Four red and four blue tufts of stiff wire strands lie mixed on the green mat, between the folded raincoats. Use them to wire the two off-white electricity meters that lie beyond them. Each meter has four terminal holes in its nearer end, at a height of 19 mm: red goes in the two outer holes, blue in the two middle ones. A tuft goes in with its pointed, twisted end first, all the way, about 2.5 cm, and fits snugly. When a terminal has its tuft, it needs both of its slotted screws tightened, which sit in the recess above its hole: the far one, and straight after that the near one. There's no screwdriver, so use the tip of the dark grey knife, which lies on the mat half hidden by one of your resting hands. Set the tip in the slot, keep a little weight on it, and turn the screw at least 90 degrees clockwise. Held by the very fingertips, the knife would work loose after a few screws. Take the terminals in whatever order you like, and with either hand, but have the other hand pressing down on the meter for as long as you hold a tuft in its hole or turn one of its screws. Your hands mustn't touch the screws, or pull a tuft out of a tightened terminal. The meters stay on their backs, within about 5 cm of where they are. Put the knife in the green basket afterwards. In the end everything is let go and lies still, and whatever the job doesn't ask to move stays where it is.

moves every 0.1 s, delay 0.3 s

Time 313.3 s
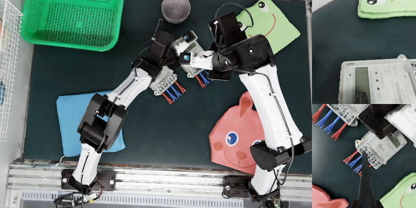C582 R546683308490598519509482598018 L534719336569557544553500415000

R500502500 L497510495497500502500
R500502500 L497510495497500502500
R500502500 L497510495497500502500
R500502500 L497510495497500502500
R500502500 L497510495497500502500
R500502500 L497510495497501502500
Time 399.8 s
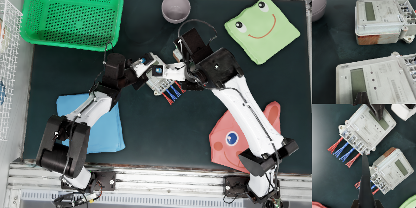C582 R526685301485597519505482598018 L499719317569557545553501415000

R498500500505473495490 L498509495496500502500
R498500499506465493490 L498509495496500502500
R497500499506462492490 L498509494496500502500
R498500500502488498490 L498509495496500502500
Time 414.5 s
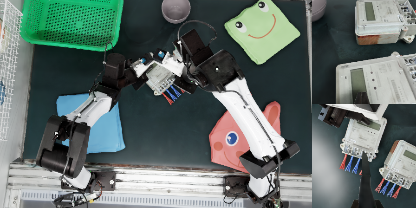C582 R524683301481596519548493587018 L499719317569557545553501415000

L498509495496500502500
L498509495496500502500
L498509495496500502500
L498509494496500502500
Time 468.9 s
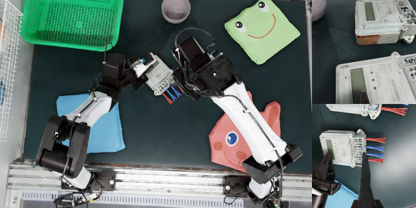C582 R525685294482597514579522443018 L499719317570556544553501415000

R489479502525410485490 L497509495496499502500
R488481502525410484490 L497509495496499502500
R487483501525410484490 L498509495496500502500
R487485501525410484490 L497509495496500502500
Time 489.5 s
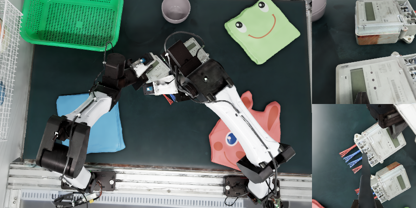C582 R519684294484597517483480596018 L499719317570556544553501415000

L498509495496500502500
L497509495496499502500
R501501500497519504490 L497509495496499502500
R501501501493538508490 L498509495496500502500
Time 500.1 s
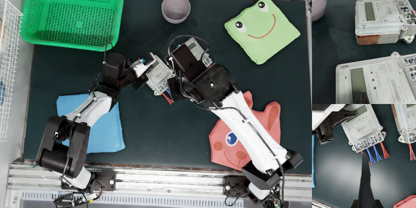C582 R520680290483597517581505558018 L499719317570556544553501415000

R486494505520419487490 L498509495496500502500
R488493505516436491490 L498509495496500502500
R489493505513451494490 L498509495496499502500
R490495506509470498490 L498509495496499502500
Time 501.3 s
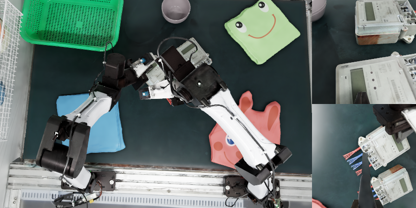C582 R516685291486598516480481596018 L499719317570556544553501415000

R492492506503499505490 L497509495496499502500
R493492505502499505490 L497509495496499502500
R493492505502499504490 L497509495496499502500
R493493504502499504490 L497509495496499502500
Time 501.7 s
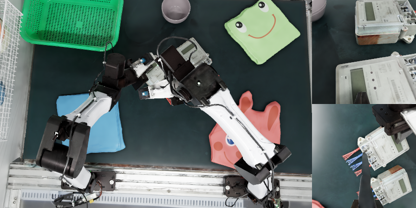C582 R516685291485597517480480596018 L499719317570556544553501415000

R494494504502499504490 L497509495496499502500
R496499501 L497509495496500502500
R498500500 L497509495496499502500
L498509495496500502500
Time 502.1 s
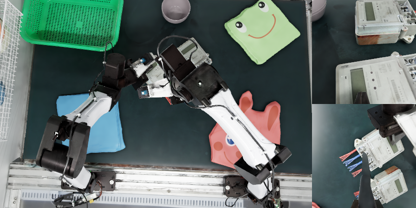C582 R515683292482597519480477595018 L499719317570556544553501415000

L498509495496500502500
R502501499 L498509495496500502500
R502500499 L498509495496500502500
R502499499 L498509495496499502500
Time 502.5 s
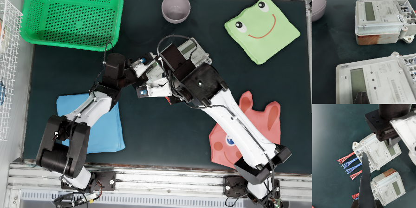C582 R514683293481596519480477595018 L499719317570556544553501415000

R501498499 L498509495496499502500
R501498500 L498509495496500502500
R501497500 L497509495496499502500
R501497500 L497509495496499502500
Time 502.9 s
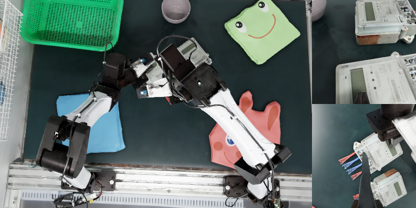C582 R514684292482597518480478595018 L499719317570556544553501415000

R500497500499505501490 L498509495496500502500
R500497500498510502490 L497509495496499502500
R499501501498509501490 L497509495496499502500
R498507502497507500490 L498509495496500502500
R499507503498505500490 L497509495496500502500
R499507503498504499490 L498509495496500502500
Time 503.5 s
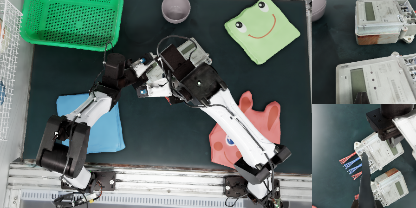C582 R514683292482597518484479596018 L499719317570556544553501415000

R498507502498503499490 L498509495496500502500
R498507502 L498509495496499502500
R499507502 L498509495496499502500
R499507502 L498509495496499502500
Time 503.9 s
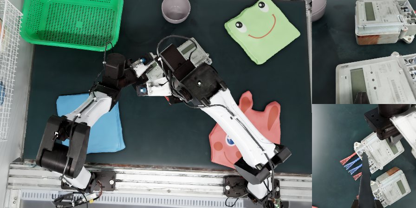C582 R514683292481597518486479597018 L499719317570556544553501415000

R499507502 L497509495496499502500
R500504501 L497509495496499502500
R500503500 L497509495496499502500
R501503500 L497509495496499502500
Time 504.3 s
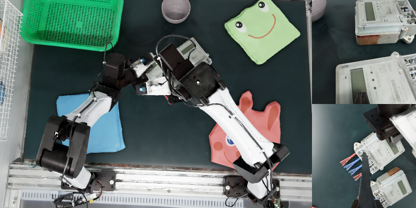C582 R514684293482597518488480597018 L499719317570556544553501415000

R501503500 L497509495496499502500
R501503501 L497509495496499502500
R500503500 L497509495496499502500
R500502500 L497509495496499502500
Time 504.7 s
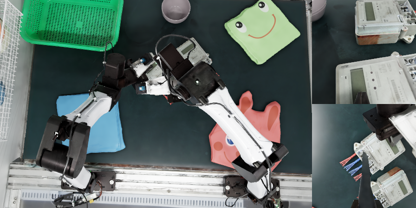C582 R514684293482597518488480597018 L499719317570556544553501415000

R500502500 L497509495496499502500
R501502500 L497509495496499502500
R501502500 L497509495496499502500
R501502500 L497509495496499502500
R499502499502491498490 L497509495496499502500
R499502497503482496490 L497509495496499502500
R498502497505475495490 L497509495496499502500
R498502496505471494490 L497509495496499502500
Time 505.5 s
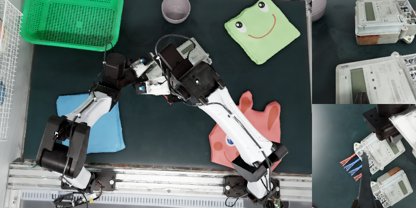C582 R514684293482597518485480597018 L499719317570556544553501415000

R498502497502489498490 L497509495496499502500
R499502497498508501490 L497509495496499502500
R499502498497512502490 L497509495496500502500
R499502498498510502490 L497509495496500502500
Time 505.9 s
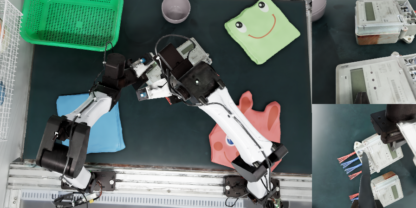C582 R513684293482597518468477592018 L499719317570556544553501415000

R499501497499505501490 L498509495496500502500
R499502497 L498509495496500502500
R499502497 L498509495496499502500
R499501497 L498509495496499502500
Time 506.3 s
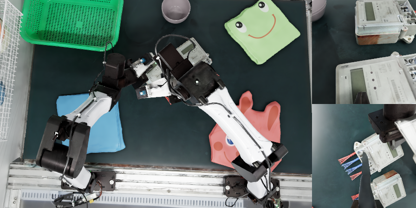C582 R513684293482597518478479595018 L499719317570556544553501415000

R499501498 L498509495496500502500
R499501498 L497509495496499502500
R499501498 L497509495496499502500
R499501498 L498509495496500502500
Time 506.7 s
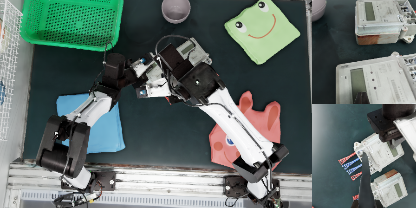C582 R514684293482597518479478595018 L499719317570556544553501415000

R499501499 L498509495496500502500
L498509495496499502500
L498509495496499502500
L497509495496499502500
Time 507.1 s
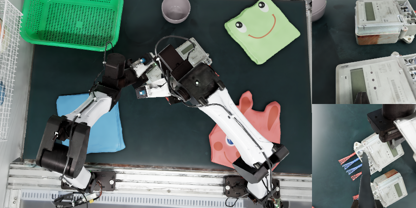C582 R513684292482597518479478595018 L499719317570556544553501415000

L497509495496499502500
L497509495496499502500
L497509495496499502500
L497509495496499502500
L497509495496499502500
R499501499501491498490 L497509495496499502500
R498501498503482497490 L497509495496499502500
R497501498504475496490 L497509495496500502500
R497501498505472495490 L497509495496499502500
R498500499500495499490 L498509495496500502500
R498500500496519504490 L498509495496500502500
R499500500495522505490 L497509495496500502500
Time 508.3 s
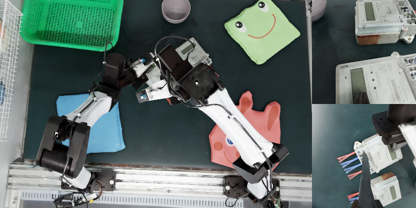C582 R513684292482597518463476590018 L499719317570556544553501415000

R499501500496516504490 L498509495496500502500
R499501499498509502490 L498509495496499502500
R499501499498505501490 L498509495496499502500
R500501499498503501490 L498509495496499502500
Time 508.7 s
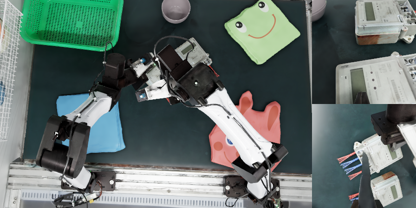C582 R513684292482597518474477594018 L499719317570556544553501415000

L497509495496499502500
L497509495496499502500
L497509495496499502500
L497509495496499502500
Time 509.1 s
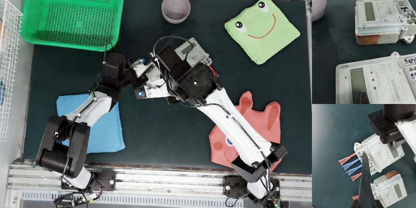C582 R513685292483597518478478595018 L499719317570556544553501415000

L497509495496499502500
L497509495496499502500
L497509495496500502500
L497509495496499502500
R500500501 L498509495496500502500
R500502501 L498509495496500502500
R500502502498507501490 L498509495496499502500
R500503503497514502490 L498509495496500502500
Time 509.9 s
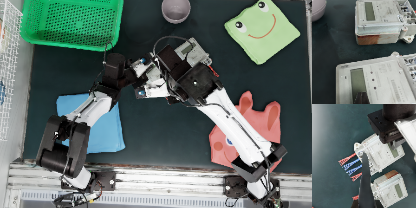C582 R513685292482597518479479595018 L499719317570556544553501415000

R501504504493532505490 L498509495496500502500
R502505505490547508490 L497509495496499502500
R502505505488560510490 L498509495496499502500
R502505504486567512490 L498509495496499502500
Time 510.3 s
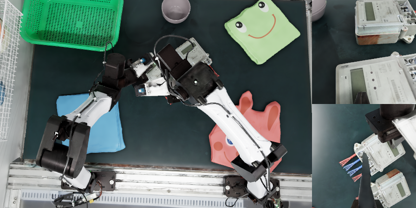C582 R513685293482597517490481598018 L499719317570556544553501415000

R503505504486571512490 L497509495496499502500
R504505503485573512490 L497509495496499502500
R504506502484574512490 L497509495496499502500
R505506501484575512490 L497509495496499502500
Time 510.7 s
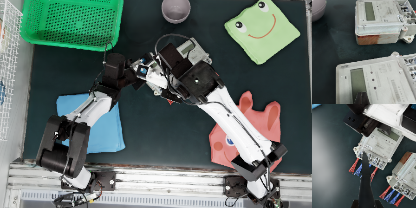C582 R514685293482597516555496583018 L499719317570556544553501415000

R504506500484575512490 L497509495496499502500
R505506499484574511490 L497509495496499502500
R504507498484574511490 L497509495496499502500
R504506498484574511490 L497509495496499502500
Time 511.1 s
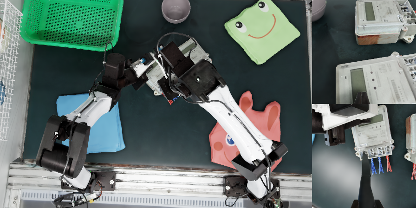C582 R515685294481597515596514526018 L499719317570556544553501415000

R504506497485574511490 L497509495496499502500
R503506496485574511490 L497509495496499502500
R502506496485572510490 L497509495496499502500
R501506497486570510490 L497509495496499502500
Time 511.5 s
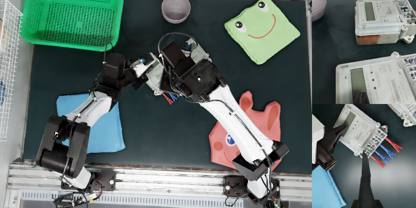C582 R516685293481597515590523464018 L499719317570556544553501415000

R500505498489556507490 L497509495496499502500
R500505498492543505490 L497509495496500502500
R500505499495527502490 L497509495496500502500
R500505499497515500490 L498509495496500502500
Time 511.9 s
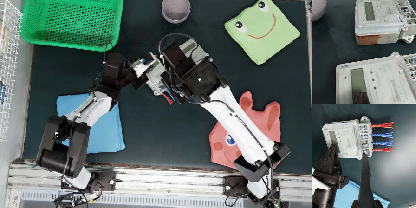C582 R516686292480597514541522411018 L499719317570556544553501415000

R500505499499507499490 L498509495496500502500
R500505499500503498490 L498509495496499502500
R500505499 L498509495496499502500
R500505499 L498509495496499502500
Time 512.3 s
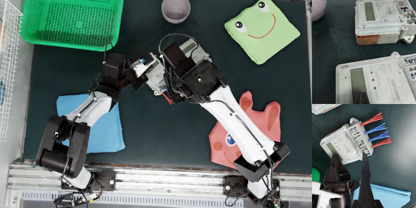C582 R516686292480597515524519405018 L499719317570556544553501415000

R500505499 L497509495496499502500
R500505499 L497509495496499502500
R500505499 L497509495496499502500
R501505499 L497509495496499502500
